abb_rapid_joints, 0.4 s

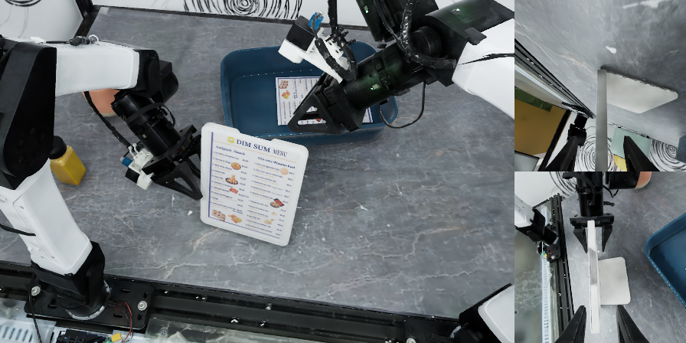R joints 35 90 84 -56 -40 -22, 236 -4 248, -7 73 -68, 91 -23 -33, 31. L joints -11 100 59 -68 41 -91, 201 154 88, -36 -61 -71, 93 -17 -33, 43. Camera -141 9 708, 52 7 -85, 13 -99 0
T_ROB_R: MoveAbsJ [35.0,89.8,84.2,-56.0,-39.6,-22.1], vmax, fine, tool0;
T_ROB_R: g_MoveTo 30.7;
T_ROB_L: MoveAbsJ [-10.7,99.7,58.9,-68.3,41.1,-90.6], vmax, fine, tool0;
T_ROB_L: g_MoveTo 43.4;

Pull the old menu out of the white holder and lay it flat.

T_ROB_R: g_MoveTo 29.7;
T_ROB_L: MoveAbsJ [-13.9,98.6,57.2,-64.3,42.4,-94.8], vmax, fine, tool0;
T_ROB_L: g_MoveTo 33.3;
